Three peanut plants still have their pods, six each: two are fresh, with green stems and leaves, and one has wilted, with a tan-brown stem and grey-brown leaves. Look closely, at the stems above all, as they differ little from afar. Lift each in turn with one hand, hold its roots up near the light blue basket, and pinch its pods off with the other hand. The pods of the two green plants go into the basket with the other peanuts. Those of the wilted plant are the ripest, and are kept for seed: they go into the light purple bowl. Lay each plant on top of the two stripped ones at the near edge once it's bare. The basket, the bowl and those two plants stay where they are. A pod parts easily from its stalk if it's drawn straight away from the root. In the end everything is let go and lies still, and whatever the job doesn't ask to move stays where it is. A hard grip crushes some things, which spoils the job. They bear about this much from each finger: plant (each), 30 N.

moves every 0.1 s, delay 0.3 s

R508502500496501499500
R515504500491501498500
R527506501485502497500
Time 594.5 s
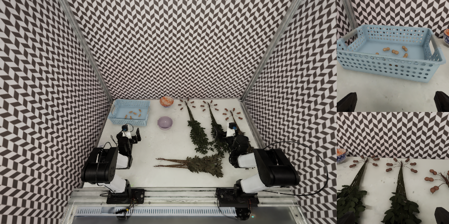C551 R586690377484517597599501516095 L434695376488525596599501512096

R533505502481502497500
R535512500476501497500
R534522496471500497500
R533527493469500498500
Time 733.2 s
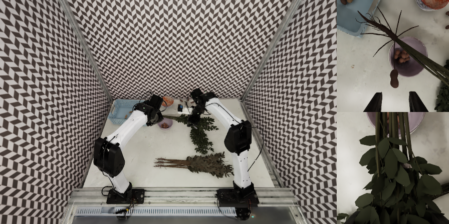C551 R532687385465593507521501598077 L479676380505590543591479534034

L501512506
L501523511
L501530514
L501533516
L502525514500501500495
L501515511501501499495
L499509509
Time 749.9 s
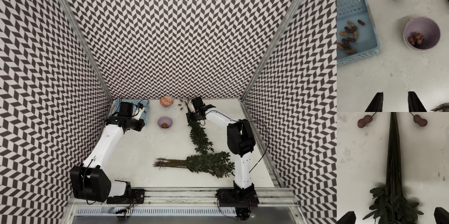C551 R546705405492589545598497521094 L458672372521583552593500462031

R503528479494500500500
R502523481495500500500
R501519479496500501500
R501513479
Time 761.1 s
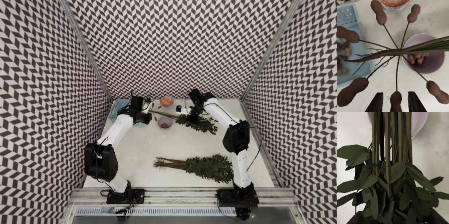C551 R530688385465594506521501598072 L467678387522583552592500462031

R500498501 L499503498499501500492
R500498501 L498503498499500501492
R500498501 L498503498499500501492
R500498501 L498503498499500501492
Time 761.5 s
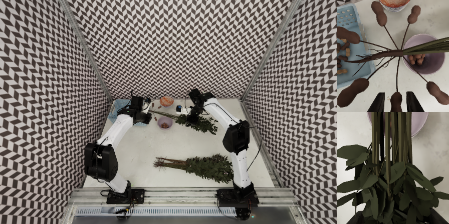C551 R530688385465594506521501598072 L467678387522583552592500462026

L498503498499500500492
R500498501 L498503498499500501493
R500498501 L499502498
R500498501 L499502498
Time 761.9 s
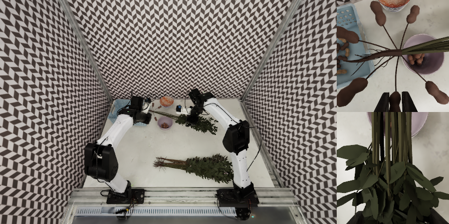C551 R530688385465594506521502598072 L467678387522582552592499461015

L498502499
L498501499
L496500494
L494500489
L492498483
L491494480
R499498503 L490490478
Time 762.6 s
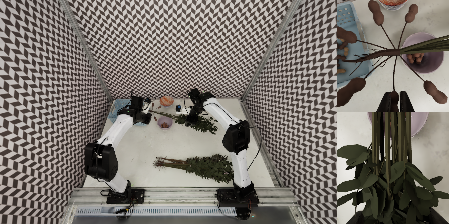C551 R530688385466594506521501598072 L467679386522583551592499461012

R501499504 L489491477
R503500505501503500500 L477494485501500502500
R502501502 L467495496502501504500
R500502499 L462495504502502505500
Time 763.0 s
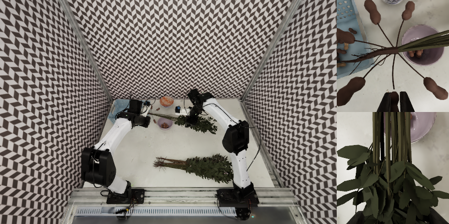C551 R529687384465594505518502598072 L465680381521583551592500461012

R499502497 L465500512502503505500
R499502496 L471504519502505505500
R499502497 L474507527502506505500
R500502497 L484501525503506503500
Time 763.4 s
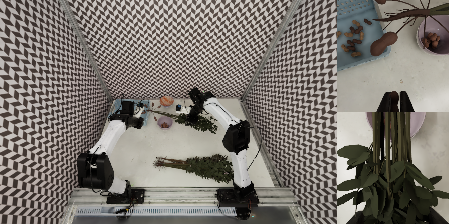C551 R530687386465593507521500598072 L452680380514584552593506464012

R500502497 L486497531506505502500
R500502497 L486495536507505502500
R500502498 L481499543507504503500
L485498535506504502500
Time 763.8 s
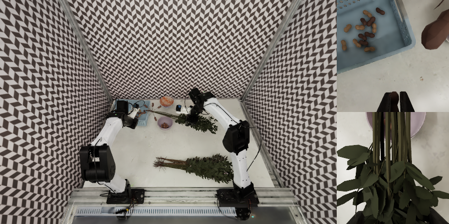C551 R530687386465593507521500598072 L442686383509587548592512462012

L486500535505504502500
L486499538505504503500
L482502545506503504500
L486502535505502503500
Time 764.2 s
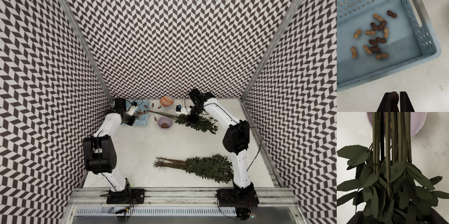C551 R530688385465594507521501598072 L436690392506587548590516460012

L486504534504502503500
L486504538504502504500
L484507545505502504500
L487506535504501503500
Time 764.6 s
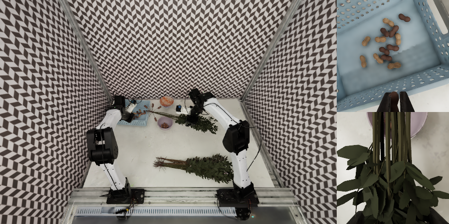C551 R530688385465594507521501598072 L431694401503587549588520458012

L488510532503501504500
L488511535503501504500
L486513542503501505500
L488511533503501504500
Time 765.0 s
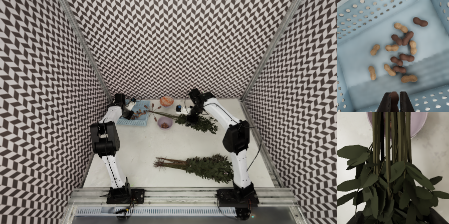C551 R530688385465594507521501598072 L427699411500587549587524456012

L490518527502500504500
L491522524501500505500
L492521526502501504500
L495514520503501503500
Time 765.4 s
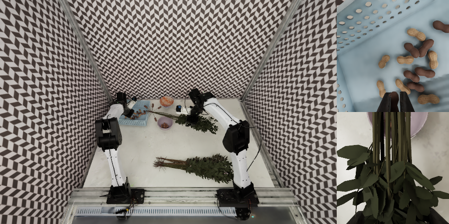C551 R530688385465594506521501598072 L423706419496588548585529455012

L498503513503501501500
L500493512505500500516
L501491511505500499516
L501491511504500499510
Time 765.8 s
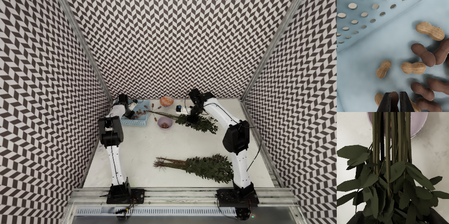C551 R530688385465594506521501598072 L421714423492589546583531454012

L502492510504500498500
L502493509503500499500
L502498505
L505485499500505499500
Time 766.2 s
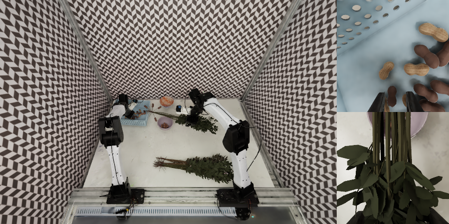C551 R530688385465594506521501598072 L421713424491588547583533454026

L507471495499509499500
L515453484498514499500
L522439474497517500500
L528429463497518500507
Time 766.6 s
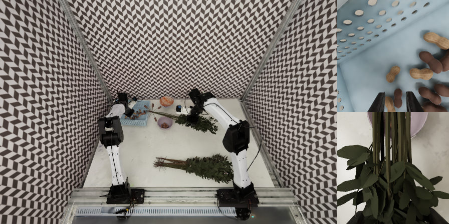C551 R530688385465594506521501598072 L421710426491587549582534454026

L522439471499514500507
L527439469500515500505
L531445464498516500500
L536444455496518500500
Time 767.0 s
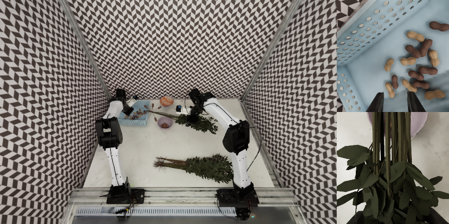C551 R530688385465594506521501598072 L424698421497588547576533443031

L540438451497519500500
L541434449498520500500
L541446451498519500500
L539461454497517500500
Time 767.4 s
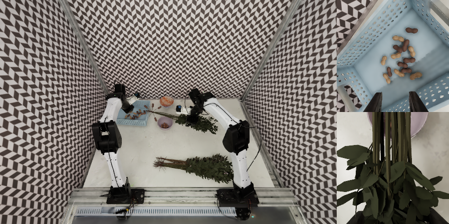C551 R530688385465594506521501598072 L432684413502589546567533433033

L536475459496515499500
L528484466496511499500
L524493471496509499500
L521499474497508499500
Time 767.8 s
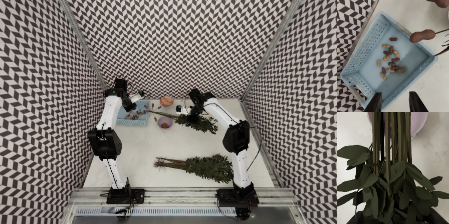C551 R530688385465594506521501598072 L443668403509588546554535424033

L520502475497508499500
L518501479498507499500
L516497483500506499500
L514495485501505498500
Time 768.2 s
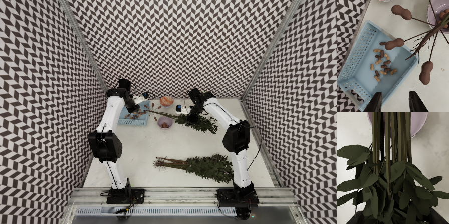C551 R530688385465594506521501598072 L449667398512590543548533418033

L513495486502505498500
L513494487502504498500
L514494487502505498500
L512494488502504498500
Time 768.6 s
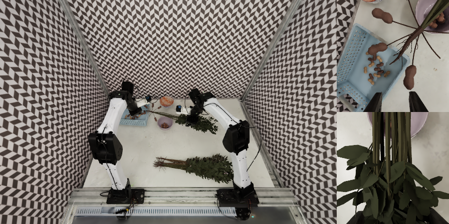C551 R530688385465594506521501598072 L453670395513591540544531416033

L509493489501503498500
L506492490501503498500
L506491491501503498500
L506491491501503498500
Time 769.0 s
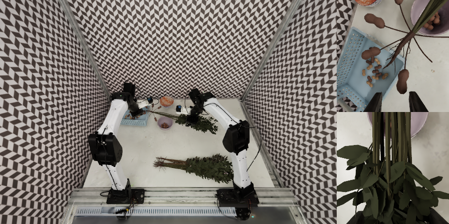C551 R530688385465594506521501598072 L455670394514590540542531415033

L506491491501502498500
L505492491
L504496493
L502501495
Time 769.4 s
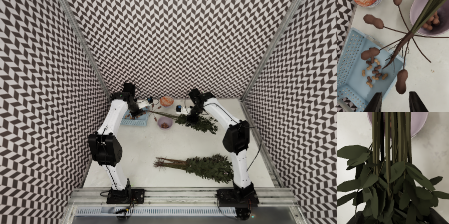C551 R530688385465594506521501598072 L455670393515590541542532415033

L501505497
L500505498
L500503499
L500503500
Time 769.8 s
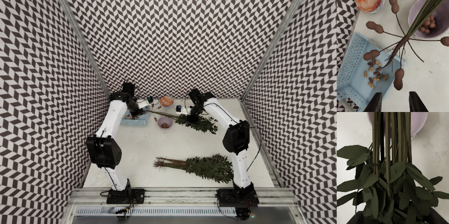C551 R530688385465594506521501598072 L456667392517589542541533415033

L500502501
L499502501
L499502501
L499502501
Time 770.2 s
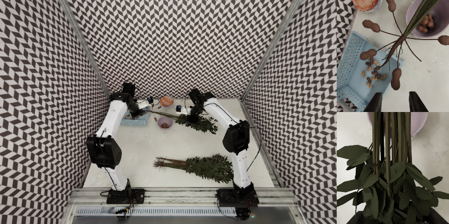C551 R530688385465594506521501598072 L457668391517590541541532415033

L499502501
L499502501
L500502501
L500502501
hold
L501513505
L503524510
L504530513
L505528516
L504515514503500500495
L502504512504500500495
L501498509504499500500
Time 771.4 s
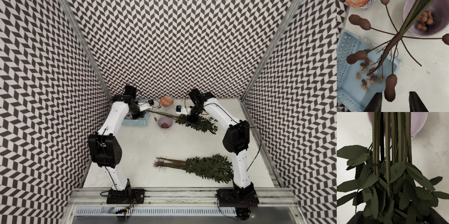C551 R530688385465594506521501598072 L457675392516591538541529413033

L501498507503499500500
L501498505
L501499504
L500499504501499501495
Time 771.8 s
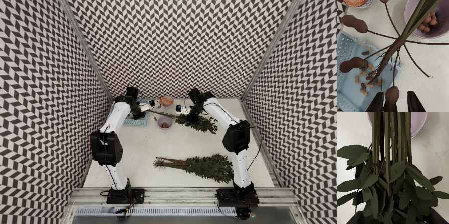C551 R530688385465594506521501598072 L458678394517590539540530414029

L499500503501499501495
L499500502501499501492
L499500501501499500492
L499500500500499500492
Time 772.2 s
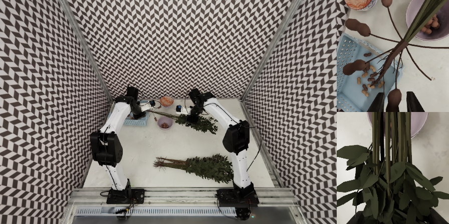C551 R530688385465594506521501598072 L458677395517590540540531414026

L499500500500500500492
L499500500500500500493
L499500500500500500494
L499499500500500500495
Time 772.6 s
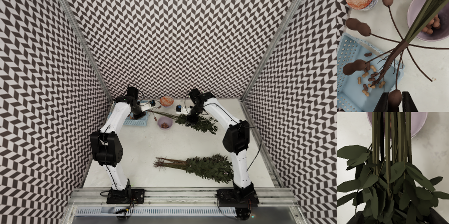C551 R530687385465594507521501598072 L458677395516590541541532414016

L499500500500500500495
L494499498500500500506
L489498496
L485497494
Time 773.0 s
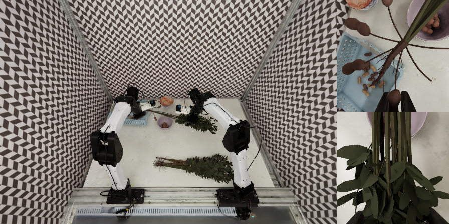C551 R530687385465594507521501598072 L458677395516590541541532414014

L479495492
L474492490
L471489488
R504501499 L463489500503494502500
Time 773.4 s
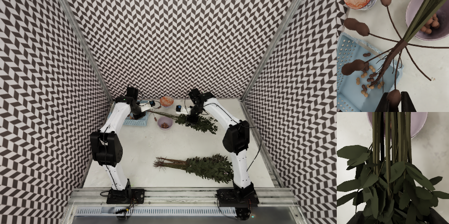C551 R530687385465593507520501598072 L458678394518590540540530414014

R505501499 L458491511504490501500
R503500501 L467494517504490500500
R502500502 L474499527505490499500
R501500502 L478506535505489498500
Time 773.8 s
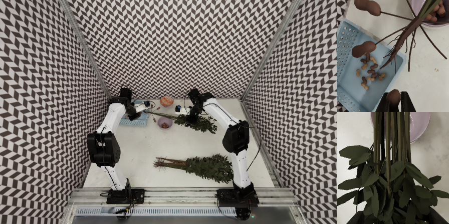C551 R529687384464593506519501598072 L448679394516590540544530415014

R501500502 L478510539504488498500
L478513541504487498500
L480512542505487498500
L481512541506487498500
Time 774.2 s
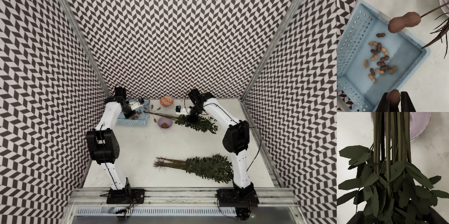C551 R529688384465594506520501598072 L440681401512589544553531421014

L483515540506487498500
L484518540507487499500
L485519540507487499500
L487522539507487499500
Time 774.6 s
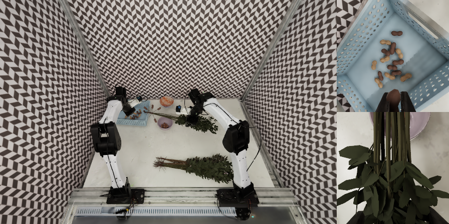C551 R530688385465594506520501598072 L434689412508588546563532429014

L488522538507486499500
L488523537507486499500
L490526533507486500500
L491528530508487500500
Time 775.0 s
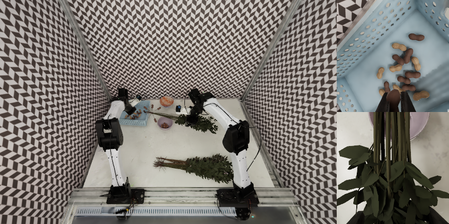C551 R530687385465594506520501598072 L431699422503587549571533437013

L493522523507489500500
L497511516506493500500
L500503510504496500500
L502499506503498500514
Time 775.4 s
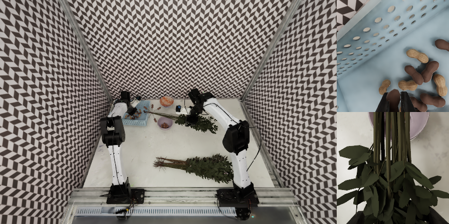C551 R530687385465594506520501598072 L427710430496585552578535449013

L503500504502499500514
L503501502501500500509
L503502501
L503502500
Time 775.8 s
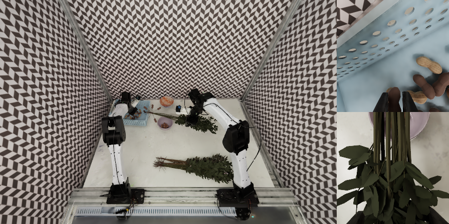C551 R530688385465594506520501598072 L426711432494583555581536454022

L502503500
L504484499500501499500
L507466499501502497500
L515445495502503496500
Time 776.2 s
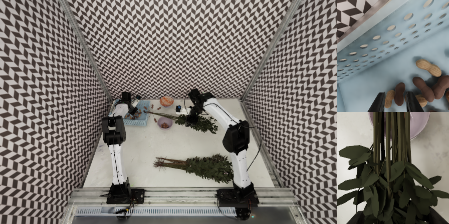C551 R530688385465594506520501598072 L427711433494583556581537454026

L523423494505504495500
L521430494505504495507
L526420490506505494507
L528418486506505494505
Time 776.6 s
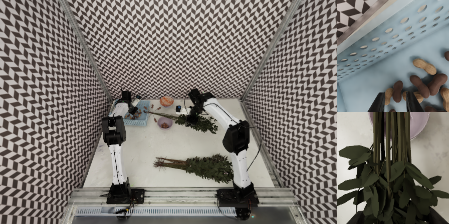C551 R530688385465594506520501598072 L428708432495584554581535453026

L535417479504505493500
L529433482504504494500
L532432480504504494500
L537437474502504494500
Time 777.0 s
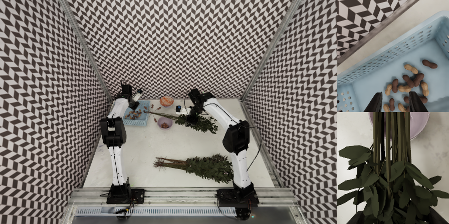C551 R530688385465594506520501598072 L435692431500582557580534451033

L546435470500505493500
L537444474501504494500
L534454473501504495500
L530468470499503495500
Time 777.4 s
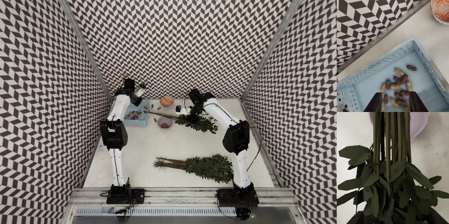C551 R530688385465594506520501598072 L446678427506581558580531449033

L533475468497502495500
L526479473498502496500
L530485473497503497500
L528491473497502498500
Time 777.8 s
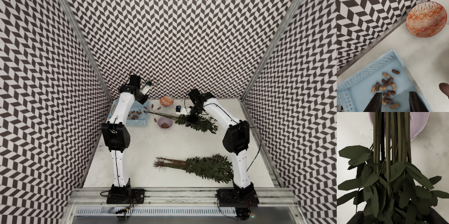C551 R530688385465594506520501598072 L458669422511581557579528445033

L529493473496502498500
L525491476497502498500
L519489481499501498500
L511491484499500499500
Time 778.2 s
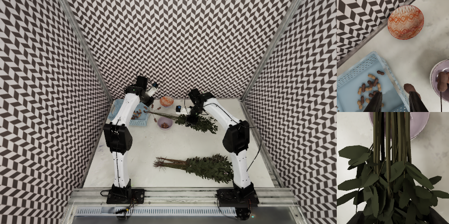C551 R530688385465594506520501598072 L470670416515584552577523441033

L508492485499500499500
L508489488
L507489489501501499500
L505487491
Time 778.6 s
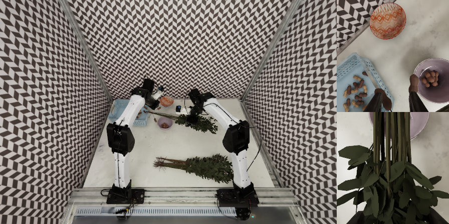C551 R530688385465594506520501598072 L477673411517586548576519438033

L504484493502500499500
L504483493503500499500
L505483493503500499500
L504484493
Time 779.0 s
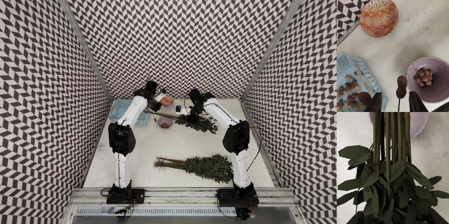C551 R530688385465594506520501598072 L480677409518588544575517436033

L502483494503500499500
L499481496503500498500
L498479497504500498500
L497479497504500499500
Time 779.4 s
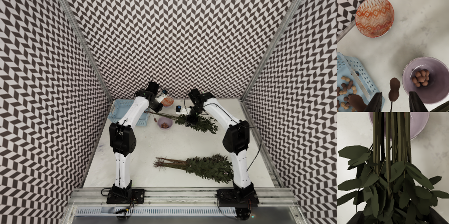C551 R530688385465594506520501598072 L483678408518588543575517436033

L497479497504500499500
L497481497503500499500
L498486498
L498493499
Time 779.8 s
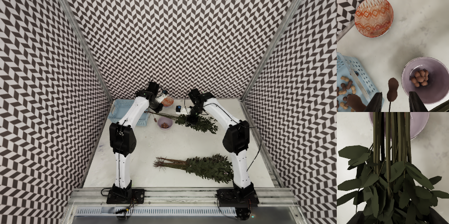C551 R530688385465594506520501598072 L483677407518588544575517436033

L498499500
hold
hold
hold
